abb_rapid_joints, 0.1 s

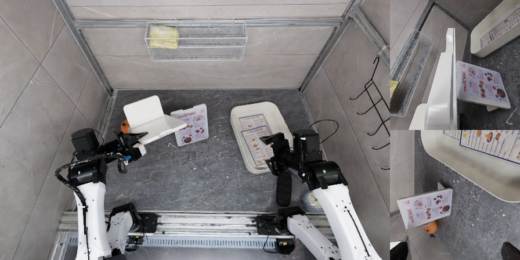R joints 10 48 53 -51 -16 79, 233 -219 239, 60 38 -70, -64 -30 -71, 93. L joints 18 47 51 -37 67 84, 237 217 333, 59 -78 -20, -57 -23 -79, 14. Camera -104 28 932, 52 3 -85, 2 -100 -2
T_ROB_R: MoveAbsJ [9.9,48.3,52.6,-51.3,-15.6,78.5], vmax, fine, tool0;
T_ROB_R: g_MoveTo 93.4;
T_ROB_L: MoveAbsJ [18.0,47.0,50.6,-36.6,67.5,84.5], vmax, fine, tool0;
T_ROB_L: g_MoveTo 13.8;

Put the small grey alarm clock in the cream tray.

T_ROB_R: MoveAbsJ [3.2,47.9,55.1,-63.2,-18.5,70.4], vmax, fine, tool0;
T_ROB_R: g_MoveTo 94.0;
T_ROB_L: MoveAbsJ [21.4,49.5,52.8,-49.4,68.7,87.9], vmax, fine, tool0;
T_ROB_L: g_MoveTo 0.0;
